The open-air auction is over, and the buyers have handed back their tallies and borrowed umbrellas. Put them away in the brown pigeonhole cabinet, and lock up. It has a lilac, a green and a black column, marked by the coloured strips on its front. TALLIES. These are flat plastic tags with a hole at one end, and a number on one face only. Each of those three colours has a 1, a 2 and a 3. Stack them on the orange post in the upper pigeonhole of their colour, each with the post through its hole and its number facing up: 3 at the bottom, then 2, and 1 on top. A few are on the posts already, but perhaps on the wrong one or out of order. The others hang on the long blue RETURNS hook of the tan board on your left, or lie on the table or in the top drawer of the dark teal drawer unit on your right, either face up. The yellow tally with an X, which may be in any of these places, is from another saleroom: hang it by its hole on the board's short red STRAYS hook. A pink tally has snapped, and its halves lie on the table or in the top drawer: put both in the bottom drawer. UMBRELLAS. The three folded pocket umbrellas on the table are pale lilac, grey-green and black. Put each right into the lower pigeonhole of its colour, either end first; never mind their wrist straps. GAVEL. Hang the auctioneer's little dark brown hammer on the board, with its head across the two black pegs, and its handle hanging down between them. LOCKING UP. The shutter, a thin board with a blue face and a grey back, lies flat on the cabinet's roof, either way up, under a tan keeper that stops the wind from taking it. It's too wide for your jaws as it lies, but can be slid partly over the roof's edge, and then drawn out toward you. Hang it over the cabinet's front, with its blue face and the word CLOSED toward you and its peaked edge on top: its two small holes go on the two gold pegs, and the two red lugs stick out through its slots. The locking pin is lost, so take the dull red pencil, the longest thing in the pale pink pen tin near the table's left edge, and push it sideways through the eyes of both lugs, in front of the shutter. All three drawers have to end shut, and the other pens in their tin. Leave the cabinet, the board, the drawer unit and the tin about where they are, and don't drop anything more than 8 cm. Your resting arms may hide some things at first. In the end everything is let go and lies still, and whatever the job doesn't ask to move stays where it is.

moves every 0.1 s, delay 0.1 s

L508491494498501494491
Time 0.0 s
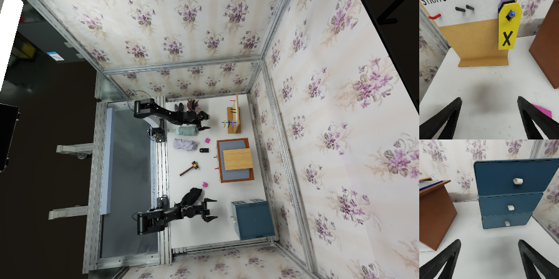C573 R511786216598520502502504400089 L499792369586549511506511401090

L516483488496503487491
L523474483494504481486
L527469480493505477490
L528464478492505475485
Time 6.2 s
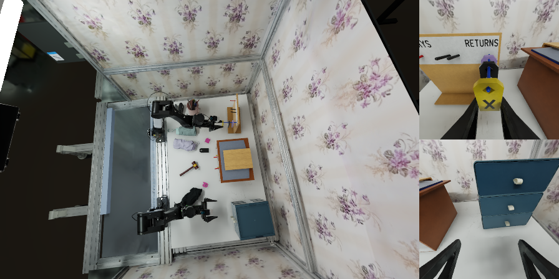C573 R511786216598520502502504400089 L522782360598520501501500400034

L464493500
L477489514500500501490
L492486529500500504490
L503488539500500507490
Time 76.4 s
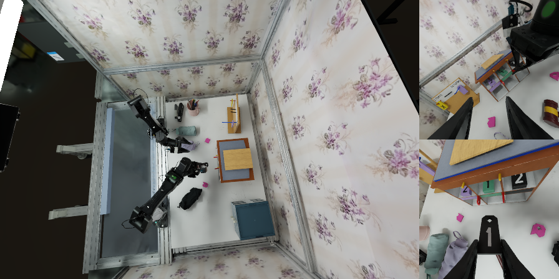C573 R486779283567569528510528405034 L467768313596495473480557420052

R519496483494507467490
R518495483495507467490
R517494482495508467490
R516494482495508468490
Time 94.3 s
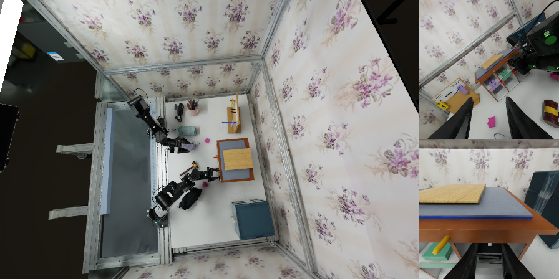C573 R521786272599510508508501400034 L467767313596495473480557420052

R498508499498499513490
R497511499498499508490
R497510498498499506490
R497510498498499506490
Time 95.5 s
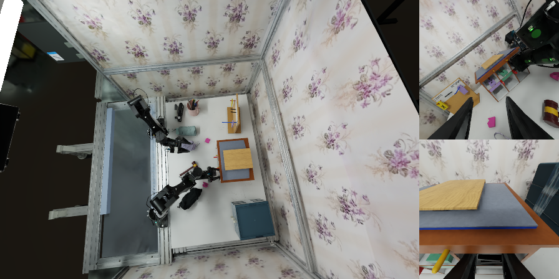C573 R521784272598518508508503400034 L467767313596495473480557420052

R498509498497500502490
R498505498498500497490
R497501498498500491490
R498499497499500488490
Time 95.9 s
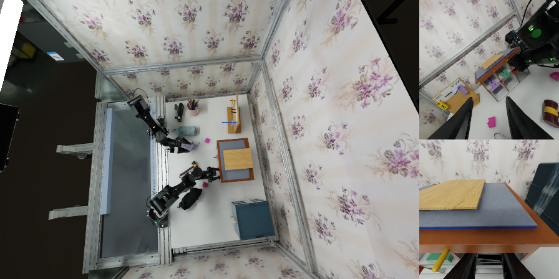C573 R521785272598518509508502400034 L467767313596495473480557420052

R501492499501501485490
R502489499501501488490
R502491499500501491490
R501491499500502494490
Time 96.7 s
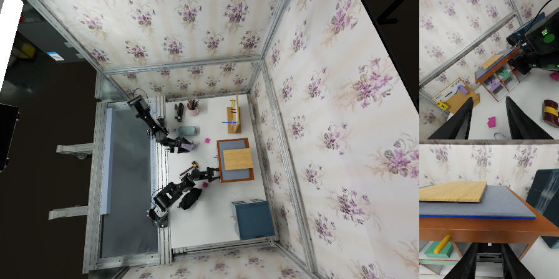C573 R520786272599509510510499400034 L467767313596495473480557420052

R502492498502502496490
R501492499502501497490
R501492499502501498490
R501493500503501498490
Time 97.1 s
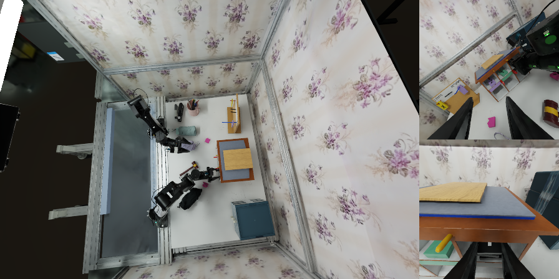C573 R520786272599508509509498400034 L467767313596495473480557420052

R501493500503500498490
R501493500503500498490
R501493501503500498490
R500493501503500498490
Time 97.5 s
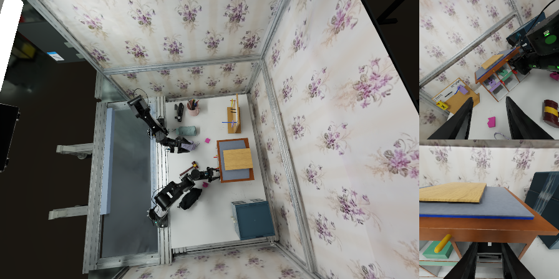C573 R520786272599508508509499400034 L467767313596495473480557420052

R500494501502500498490
R500494501
R501494501
R501494501
R500495502
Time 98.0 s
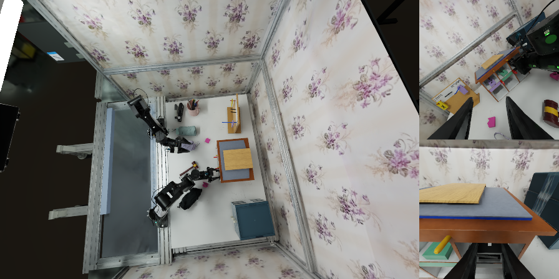C573 R520785272599507508508499400034 L467767313596495473480557420052

R500496502
R500497501
R501497500
R501498501
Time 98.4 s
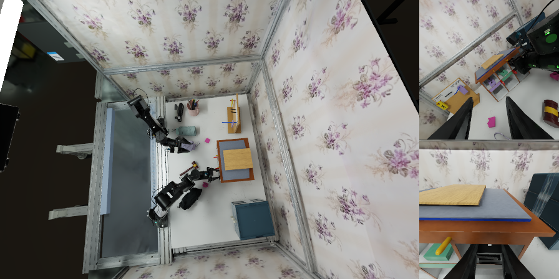C573 R520785272599506508508500400034 L467767313596495473480557420052

R500498501
R497498501
R494498500
R494498500
R492499498
R489498498
R490498498
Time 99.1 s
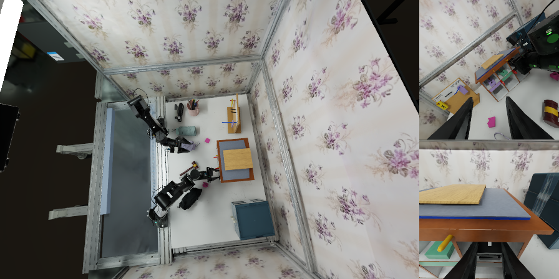C573 R519785272599507508508499400034 L467767313596495473480557420052

R490495498
R490493498
R490493498
R489494498
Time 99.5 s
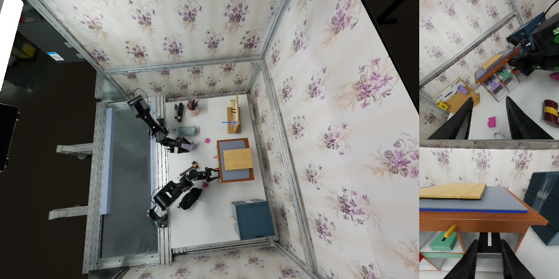C573 R517786272599507508509499400034 L467767313596495473480557420052

R489494497
R490494497
R493493497
R496493498
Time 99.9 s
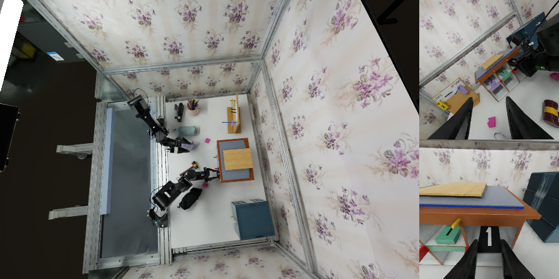C573 R514786272599507509509499400034 L467767313596495473480557420052

R497494498
R497495498
R497495498
R497496499
R498498500
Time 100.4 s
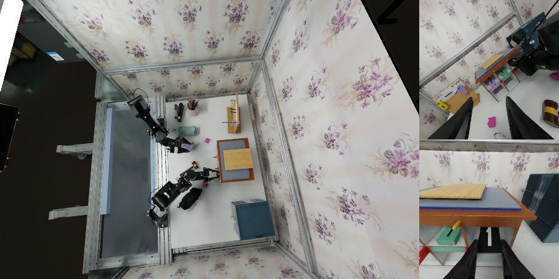C573 R514784271599506508508499400034 L467767313596495473480557420052

hold
hold
R485501498501500500490
R470502497
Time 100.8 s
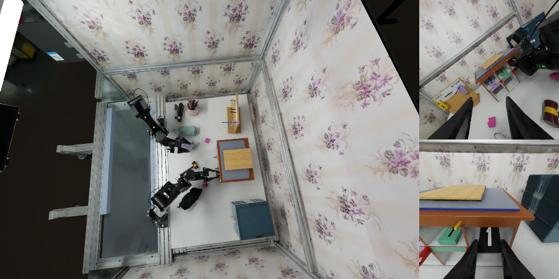C573 R513784271599506508508499400034 L467767313596495473480557420052

R467501497
R470498497
R476498494502502499490
R477499493
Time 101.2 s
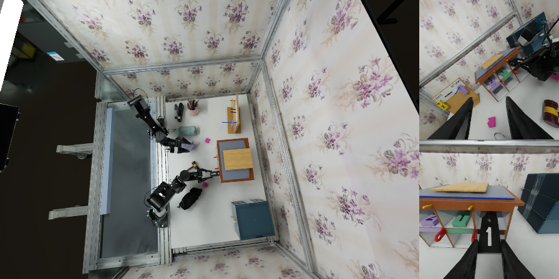C573 R502785271599507510510499401034 L467767313596495473480557420052

R480500495
R485500496
R490501496
R498501497
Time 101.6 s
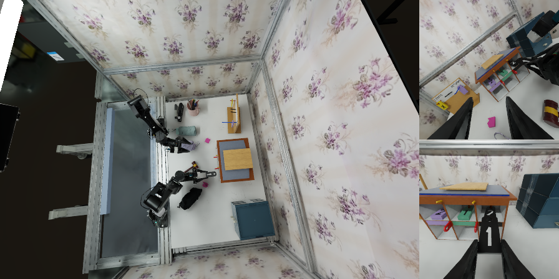C573 R495785270599506510510500400034 L467767313596495473480557420052

R505500498
R509500500
R511500501
R513500502
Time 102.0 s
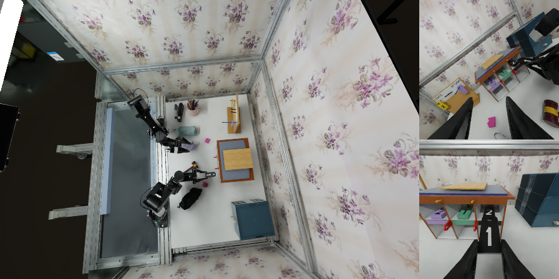C573 R496785269599506508508500400034 L467767313596495473480557420052

R511501504
R508502505
R506504505
R505504505
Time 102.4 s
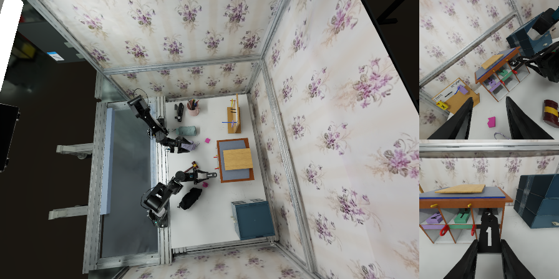C573 R497784269600505507507502400034 L467767313596495473480557420052

R505504504
R505504504
R504505504
R502507503498499502490
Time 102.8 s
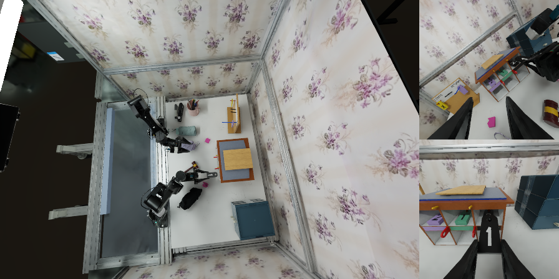C573 R498783270600504508508503400034 L467767313596495473480557420052

R501507501498499502490
R500505500
R500503500
R500502499
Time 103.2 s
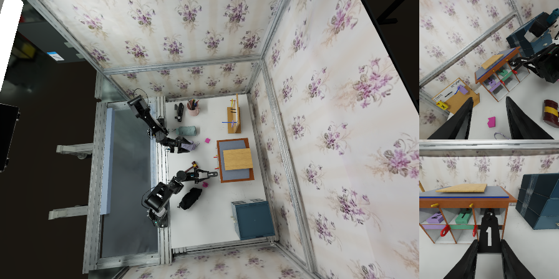C573 R499785270599506509509501400034 L467767313596495473480557420052

hold
hold
hold
hold
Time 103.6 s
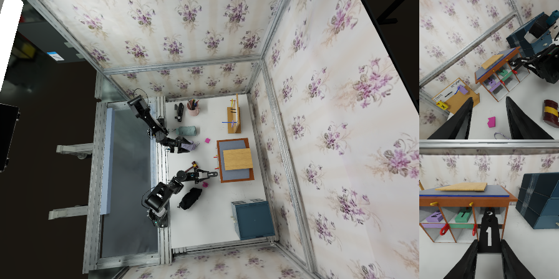C573 R499785270599506509509501400034 L467767313596495473480557420052

R515499501
R528498502
R529497503
R527498506
R522500508
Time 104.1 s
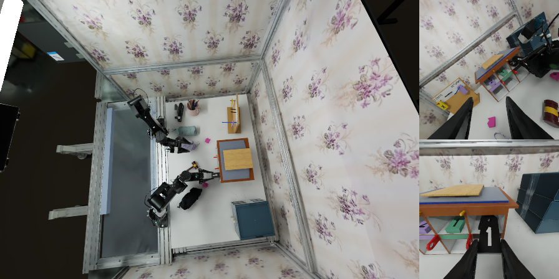C573 R508784269600506506506503400034 L467767313596495473480557420052

R522501508
R516502505
R513502505
R511501505
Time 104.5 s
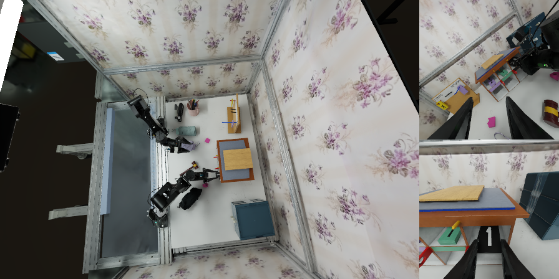C573 R513784270600506507507503400034 L467767313596495473480557420052

R512500505
R511499504
R510500504
R509500503
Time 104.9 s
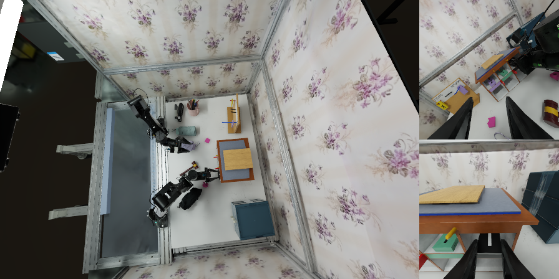C573 R517784271599507508508503400034 L467767313596495473480557420052

R509500503
R508499503
R505499503
R502500503
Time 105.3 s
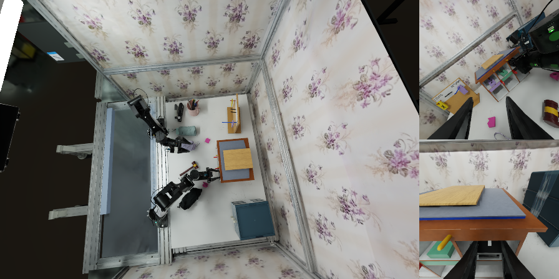C573 R519785271599507508508503400034 L467767313596495473480557420052

R501500502
R501500502
R501499502
R501499502
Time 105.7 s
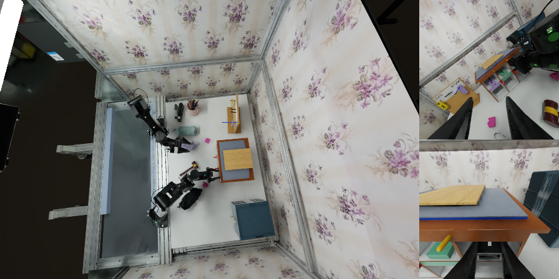C573 R519785272599507509508502400034 L467767313596495473480557420052

hold
hold
R500502500499501500490
R500506500
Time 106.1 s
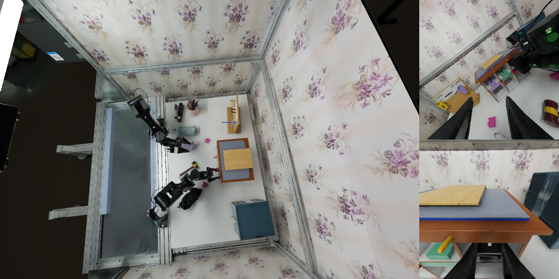C573 R520785272599507509509501400034 L467767313596495473480557420052

R500507500499501501490
R500506500499500508490
R500505501500500516490
R499506500499500516490
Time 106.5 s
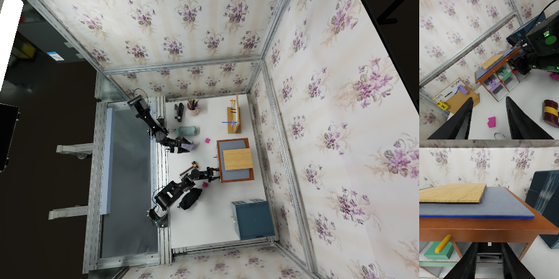C573 R520786272599509508508500400034 L467767313596495473480557420052

R498507498499500512490
R497509498500500508490
R497509499499499506490
R497509499499499506490
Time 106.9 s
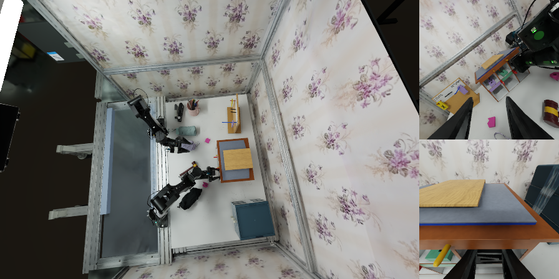C573 R521785272598517507507502400034 L467767313596495473480557420052

R497509499498499505490
R497507500499499504490
R498506500499499503490
R498503499
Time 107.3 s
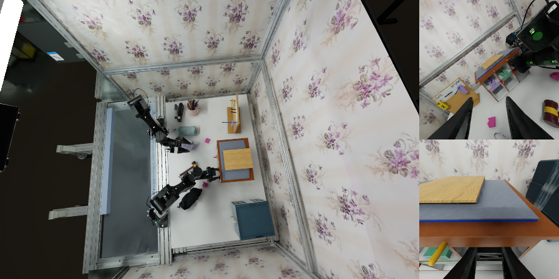C573 R520786272598520507507502400034 L467767313596495473480557420052

R498503500
R498503500
R499503499
R499503499
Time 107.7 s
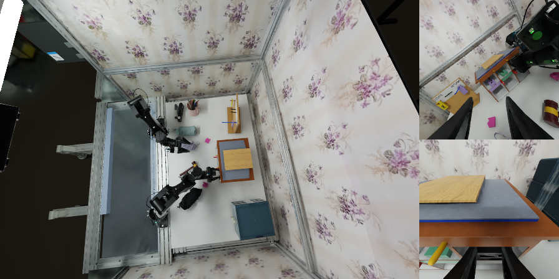C573 R520787272598521508508502400034 L467767313596495473480557420052

R499503499
R499503499
R499502499
R499502499
R499502499
R499503498
R499502498
R499502499
R499502499
R499502499
R500502498
R500502498
R500502499
R499502499
R499501500499500500514 L512499509497497505500
R500500500500500500514 L524497518495495510500
R500499501500500500511 L530496521493494513500
R493497501 L532500517492496516500
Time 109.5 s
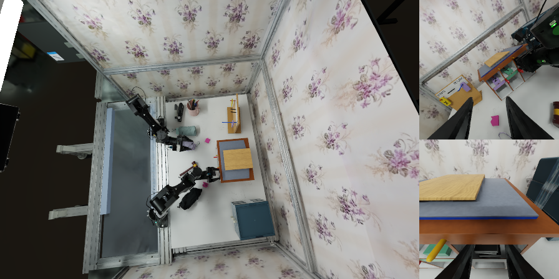C573 R520787272597521508508502400046 L473763320598496482486552416052

R484496500 L532511514494498520500
R481495499 L530516513495498521500
R475489497502500499500 L529513514493498521500
R474468498509500495500 L530510515492498521500
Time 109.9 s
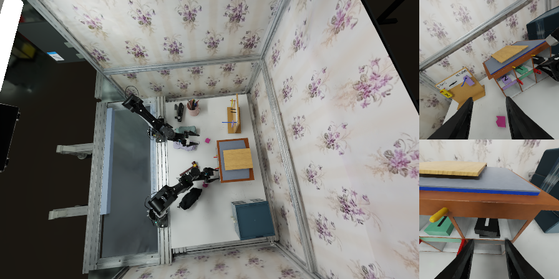C573 R514793271596528509511495401046 L483763326599509488486546412052

R475454500513500492500 L528509514492498519500
R484451499518497493500 L529511514491498520505
R492455497520494495500 L530513515491498521505
R496461497520492497500 L528510515491497520500
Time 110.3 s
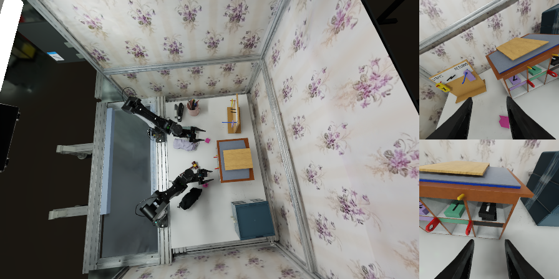C573 R503788268594530515516498401046 L495763335597526495485536408056

R498461498521490497505 L528508516490497520500
R498460501522487498505 L528508516490496520500
R498461502522487498500 L527509517490496519500
R497459503522486498500 L527510517490496520500
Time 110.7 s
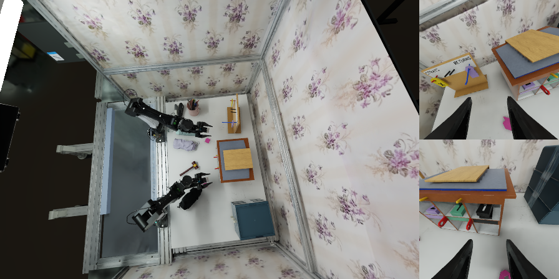C573 R501784263591532526525510404051 L506761342592540499488526404056

R495459504522484498500 L527510518489495520500
R495460504521485498500 L525509517490495519500
R494459504521484498505 L525509518490495520500
R493459504521483498505 L525510519489494521500
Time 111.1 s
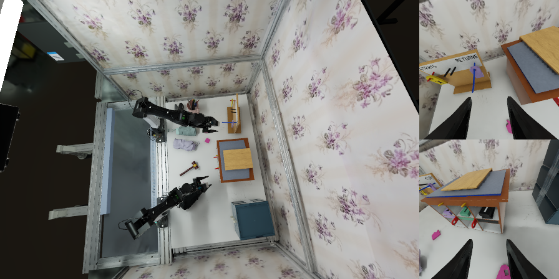C573 R499780260586532541534524409053 L516761349584553502491517402056

R493460504520484497500 L523510517490495520500
R492458504520483497500 L523511518490494520506
R491457504520482498500 L522513519489494522506
R492457503519483497500 L520512517490494520500
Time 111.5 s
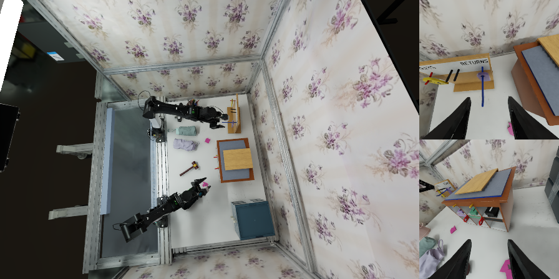C573 R496776258578530555543538418055 L528760357575566503496508400062

R489455501520481497505 L518524513491495517500
R486455500521479498505 L515535506493497515500
R485453497522477498506 L509532500495499512500
R482451497522475498500 L504523498496499508500
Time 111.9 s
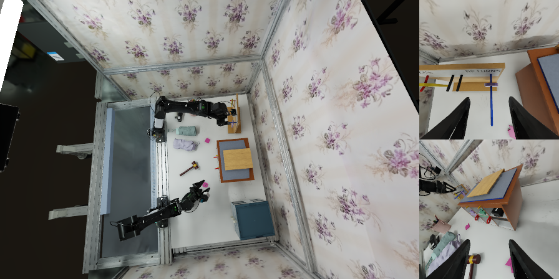C573 R494771253568524569550554432061 L535765361567574502500503400062

R480451498522474498500 L499510498496499504500
R479449498521473497500 L500501498497499502500
R484452502516479493500 L500501499497500501500
R487452501515481491505
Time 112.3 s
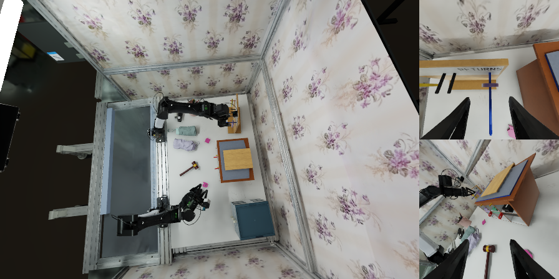C573 R489767249552516584553571453063 L535767360565576502500502400062

R490452499513483490505 L500502499
R492453496513484489500 L500502500
R495457497509488488500 L501502500
R494458499508489487500 L501503500
